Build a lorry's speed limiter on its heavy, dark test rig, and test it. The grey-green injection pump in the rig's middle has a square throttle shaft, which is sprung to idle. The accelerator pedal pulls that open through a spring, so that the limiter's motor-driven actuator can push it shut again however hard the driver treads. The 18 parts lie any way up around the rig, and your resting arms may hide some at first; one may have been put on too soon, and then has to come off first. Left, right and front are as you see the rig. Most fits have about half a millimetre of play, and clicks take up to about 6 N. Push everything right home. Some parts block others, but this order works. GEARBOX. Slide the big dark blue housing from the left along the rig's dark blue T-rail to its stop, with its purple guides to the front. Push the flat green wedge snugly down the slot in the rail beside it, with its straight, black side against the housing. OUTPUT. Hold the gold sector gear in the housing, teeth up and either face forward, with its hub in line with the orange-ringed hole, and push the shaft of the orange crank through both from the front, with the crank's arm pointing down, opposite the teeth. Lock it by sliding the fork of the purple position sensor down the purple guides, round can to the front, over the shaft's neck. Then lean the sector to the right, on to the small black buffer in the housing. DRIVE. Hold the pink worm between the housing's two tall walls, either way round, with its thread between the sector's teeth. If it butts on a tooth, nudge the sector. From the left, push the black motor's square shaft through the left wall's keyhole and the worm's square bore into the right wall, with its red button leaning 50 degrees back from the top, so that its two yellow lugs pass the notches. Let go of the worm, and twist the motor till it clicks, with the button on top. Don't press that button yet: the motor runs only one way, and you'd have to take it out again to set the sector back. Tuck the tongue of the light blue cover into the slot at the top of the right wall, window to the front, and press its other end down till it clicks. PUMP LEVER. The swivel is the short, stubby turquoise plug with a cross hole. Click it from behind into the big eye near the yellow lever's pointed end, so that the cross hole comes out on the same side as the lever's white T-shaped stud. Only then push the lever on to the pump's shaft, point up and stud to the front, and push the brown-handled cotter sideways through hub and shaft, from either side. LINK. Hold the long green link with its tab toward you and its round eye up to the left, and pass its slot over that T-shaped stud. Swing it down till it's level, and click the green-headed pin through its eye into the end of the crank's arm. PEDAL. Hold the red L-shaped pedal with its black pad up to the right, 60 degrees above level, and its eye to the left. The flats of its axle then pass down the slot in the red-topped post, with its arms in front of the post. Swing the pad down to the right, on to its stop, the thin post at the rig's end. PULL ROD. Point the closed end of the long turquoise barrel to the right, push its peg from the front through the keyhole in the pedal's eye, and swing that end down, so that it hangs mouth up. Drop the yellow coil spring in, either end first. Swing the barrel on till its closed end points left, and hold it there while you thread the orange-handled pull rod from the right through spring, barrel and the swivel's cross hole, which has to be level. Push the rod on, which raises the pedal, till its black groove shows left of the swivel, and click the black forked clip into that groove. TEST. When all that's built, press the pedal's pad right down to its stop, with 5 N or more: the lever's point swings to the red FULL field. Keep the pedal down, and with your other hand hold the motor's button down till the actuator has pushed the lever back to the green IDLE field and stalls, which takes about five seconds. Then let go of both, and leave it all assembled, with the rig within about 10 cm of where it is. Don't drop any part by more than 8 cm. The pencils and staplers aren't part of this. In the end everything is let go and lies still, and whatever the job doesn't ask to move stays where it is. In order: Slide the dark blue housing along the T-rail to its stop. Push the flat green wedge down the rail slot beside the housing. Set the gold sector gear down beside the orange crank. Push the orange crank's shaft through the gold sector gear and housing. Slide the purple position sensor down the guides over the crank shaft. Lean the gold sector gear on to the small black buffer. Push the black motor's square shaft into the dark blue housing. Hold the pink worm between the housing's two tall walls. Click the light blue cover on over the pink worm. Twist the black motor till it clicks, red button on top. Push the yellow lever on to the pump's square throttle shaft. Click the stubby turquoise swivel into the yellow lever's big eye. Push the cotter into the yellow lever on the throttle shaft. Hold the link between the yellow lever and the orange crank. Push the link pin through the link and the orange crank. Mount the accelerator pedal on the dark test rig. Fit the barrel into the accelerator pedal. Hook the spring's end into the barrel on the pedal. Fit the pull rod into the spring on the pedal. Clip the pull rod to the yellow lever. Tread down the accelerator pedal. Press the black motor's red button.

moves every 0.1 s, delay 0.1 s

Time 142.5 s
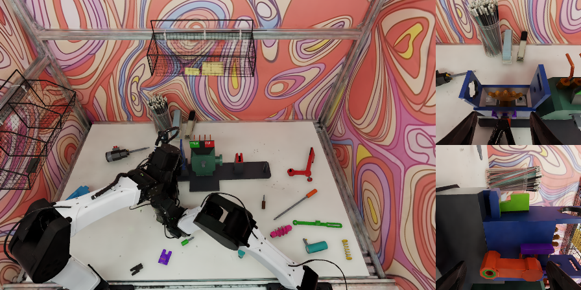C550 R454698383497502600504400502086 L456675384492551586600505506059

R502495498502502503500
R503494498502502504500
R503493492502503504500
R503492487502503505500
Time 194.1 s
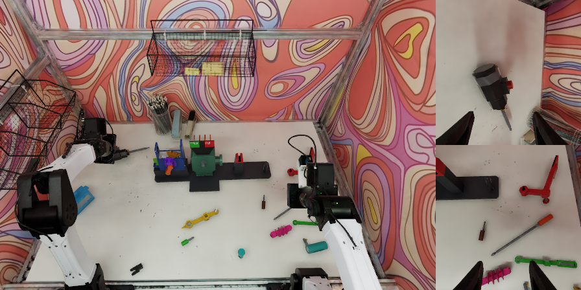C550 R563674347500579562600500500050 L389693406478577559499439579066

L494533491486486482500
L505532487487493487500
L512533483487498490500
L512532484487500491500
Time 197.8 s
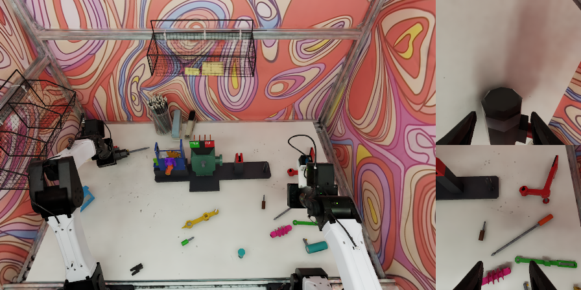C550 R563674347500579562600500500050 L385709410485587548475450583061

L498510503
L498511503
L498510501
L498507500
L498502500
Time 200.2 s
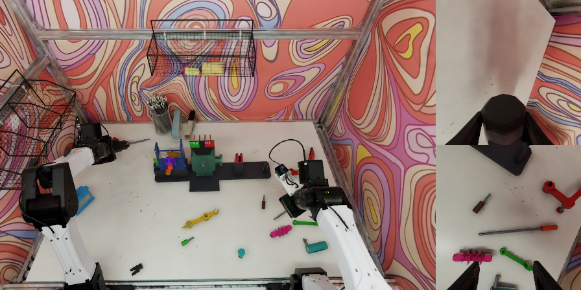C550 R561685345498589545580475554058 L388698412486568572480427565046

R491532476480445480500 L510401467560516512490
R492531474480444481500 L504407454556515514490
R494529472480443484500 L495428453543509513490
R494528470480443486500 L494448455531506511490
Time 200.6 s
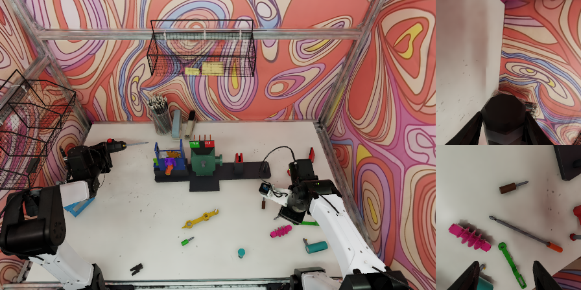C550 R559692341498595530544474586058 L391686401492536593490407535046

R495527469479445489500 L501457474522505508490
R495526468479446491500 L505462488517505506490
R496522471481457493500 L507463498515505505490
R497518473483466496500 L507467498513504504490
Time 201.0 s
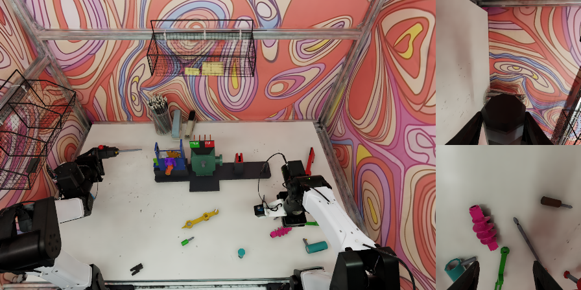C550 R557699337499599512486488598058 L387681390492519598497402519046

R498512477487479497500 L506471498511504503490
R500508480490487498500 L506473497510503503490
R500506482492492499500 L505476498509503503490
R501506483492495499500 L503483498507502502490
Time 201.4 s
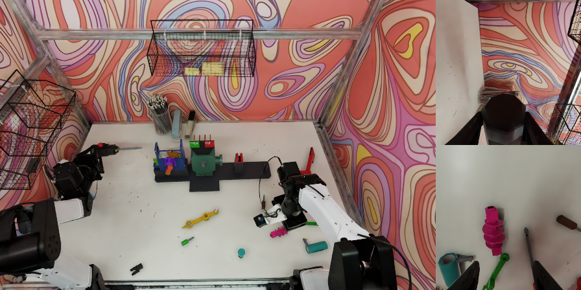C550 R556702335500600506467494594058 L388677390494515599498401515046

R501506483492497499500 L501491499504501501490
R501505483492498499500
R501504485493498499500
R500503490495499499500
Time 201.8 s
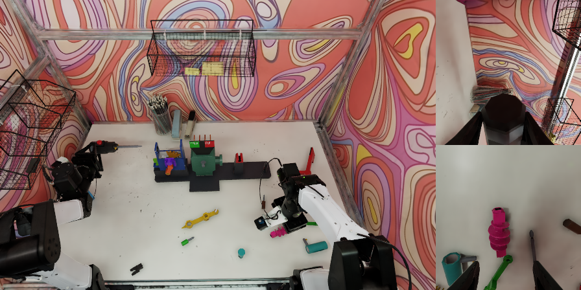C550 R556702333500600503464497593058 L389673390495508600500400508046

R500502494497499500500
R500501497
hold
hold
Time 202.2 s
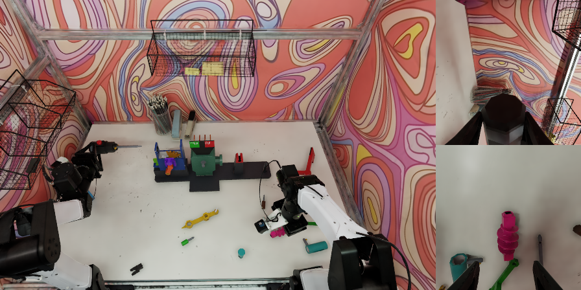C550 R556703330501600499462502593058 L389672390495508600500400508046

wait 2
R500504505502501501500
R500509508504501501500
R500515508504501501500
R499518508504501501500
R499516508503501501500
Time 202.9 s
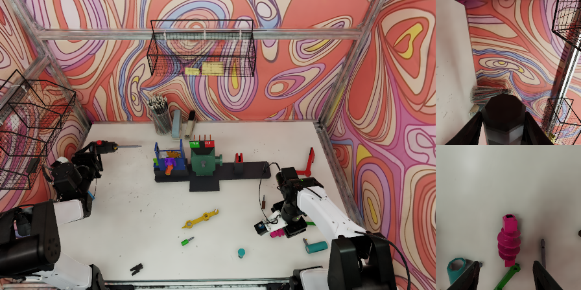C550 R556706330501600498462502593058 L389672390495508600500400508046

R500514508503501501500
R499511508503501501500
R500509507503501501500
R500508507503501501500
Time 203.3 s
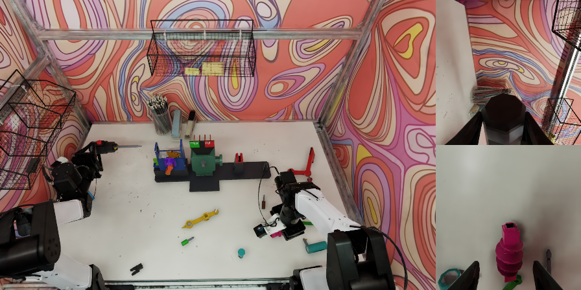C550 R556711330501600498462502593058 L389672390495508600500400508046

R500508506503501501500
R500508506503501501500
R500508506
R500507505502501501489
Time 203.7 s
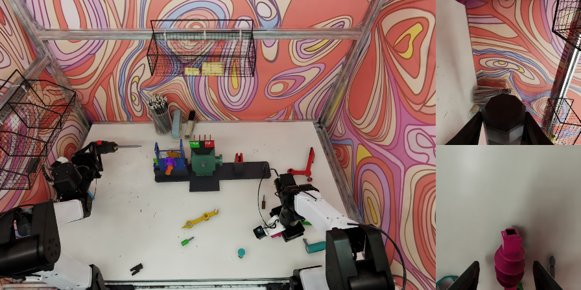C550 R556714329501600498462502593058 L389673390495508600500400508046

R500506504501501501489
R500504504501501501494
R500502504
R500501504
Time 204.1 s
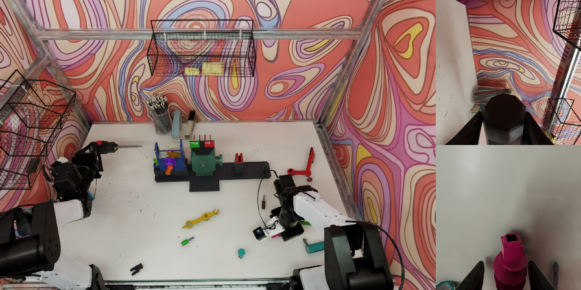C550 R556715329501600498462502593048 L389673390495509600500400509046

R500501504
R500500504
R500500504
R500500503
R500500503
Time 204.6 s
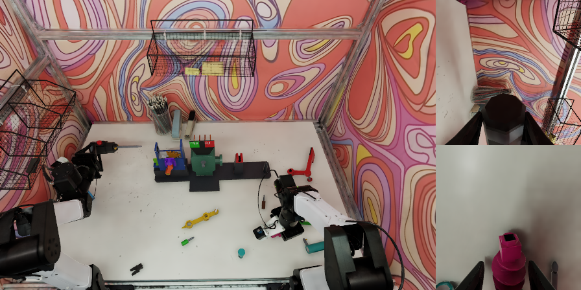C550 R557715330501600499463501593048 L389673390495509600500400509046

hold
hold
hold
hold
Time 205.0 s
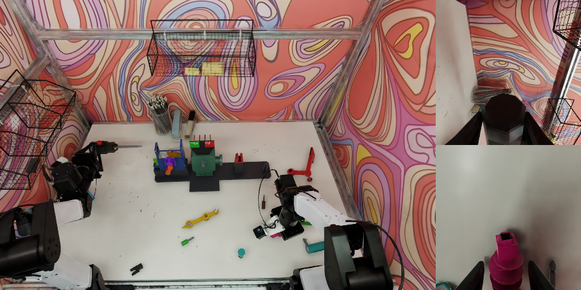C550 R556716330500600499463501593048 L389673390495509600500400509046

R500500500500500500470
R500500500500500500470
R500500500500500500485
R500500500500500500488
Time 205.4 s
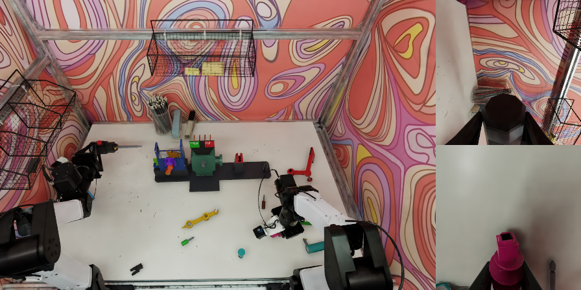C550 R556716330500600499463501593031 L389673390495509600500400509046

R500500500500500500488
R500500500500500500488
R500500497499500500490 L499498501501499501490
R501500494497500500490 L498496501502498501490
R501489491496500499490 L508501498502498501490
R502479489495500498490 L517506495503497501490
R500464505501500496490 L524511496502498500490
R499452523509500494490 L528510500
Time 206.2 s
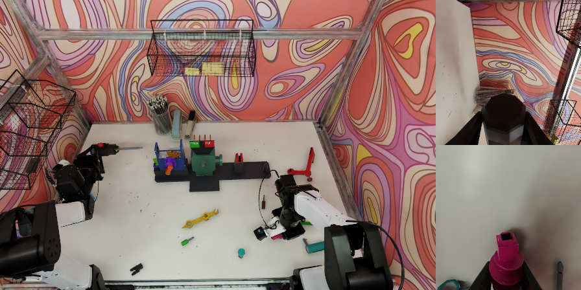C550 R557714328501600495463505593031 L391676388493510599500400510046

R494448546517500491490 L520504506502500500490
R490449557521500489490 L513504508501500500490
R482450564524501489490 L506503507
R478451567525503490490 L503501506
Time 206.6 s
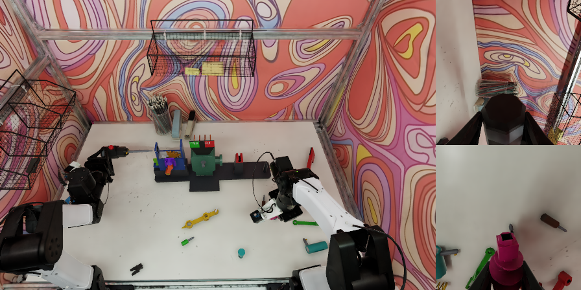C550 R554700341505599510460493592031 L398678389495510599500400510046

R471449566527504492490 L502499506
R467445565528505494490 L502498506
R462441562530505497490 L503498506
R459438559530506499490 L503498506
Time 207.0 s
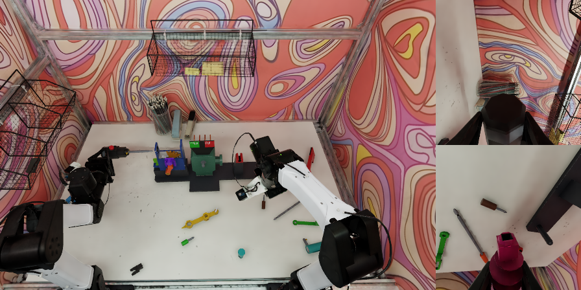C550 R542685362512593535457473586031 L398679389494510599500401510046

R455436553531507502490 L502497505
R451433549531507504490 L501495503
R448431542531507507490 L500495502
R446429537531508509490 L500497501
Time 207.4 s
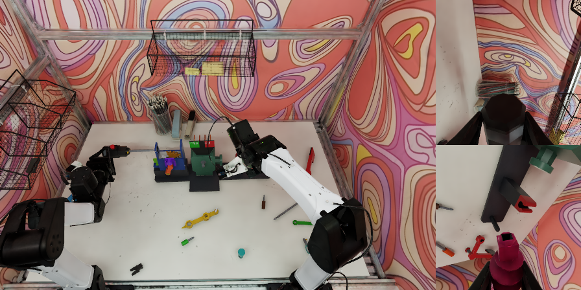C550 R526668376511581557458452577031 L399678390494509599500400509046

R446428530531508512490
R445426525531509514490
R444427519530509517490
R443427515529509520490
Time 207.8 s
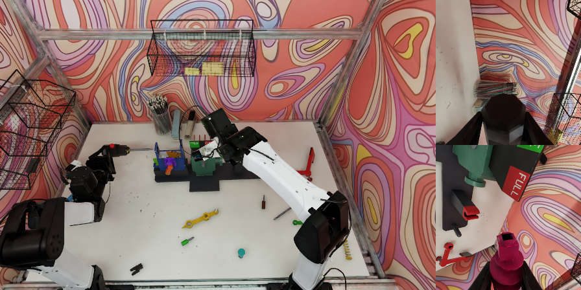C550 R508651384505565575464431562031 L399677390494508599501400508046

R442443513525509521490
R441458514522509522490
R439486518516509521490
R438507521512508520490
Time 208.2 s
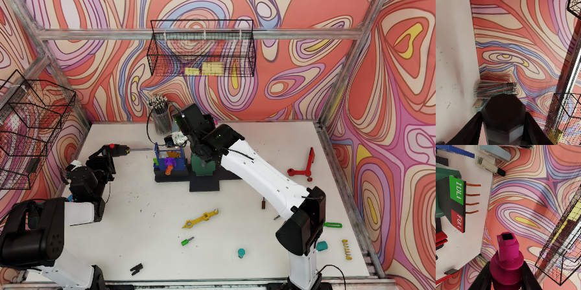C550 R488640387499551586476416549031 L399677390494508599501400508046

R441519520509507517490
R446520517509507516490
R456510512509506515490
R464500508510506515490
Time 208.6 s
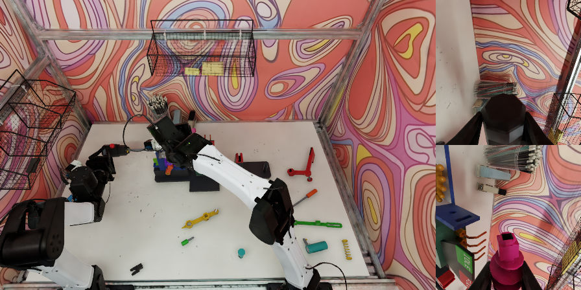C550 R470655392498550587483414549031 L399677390494508599501400508046

R471493506510506515490
R473491506510506515490
R474494505509505514490
R474497505509504513490
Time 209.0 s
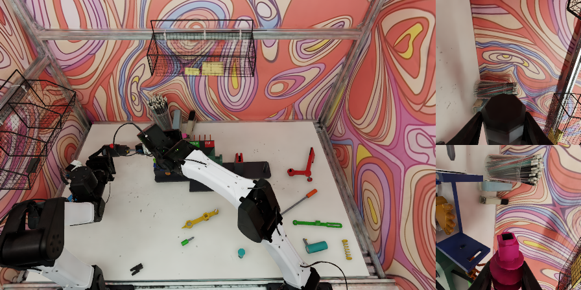C550 R462661394497548588489413548031 L399677390494508599501400508046

R477499504508504512490
R480499504508504512490
R486500502507504510490
R491501501506504507490
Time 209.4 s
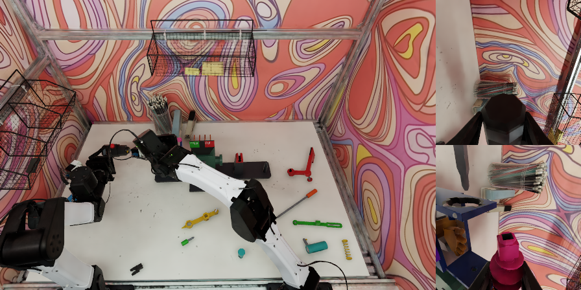C550 R457667394496547588492412547031 L399677390494508599501400508046

R494499500506504506490
R494494500506503506490
R494494499505503506490
R494495499503502505490
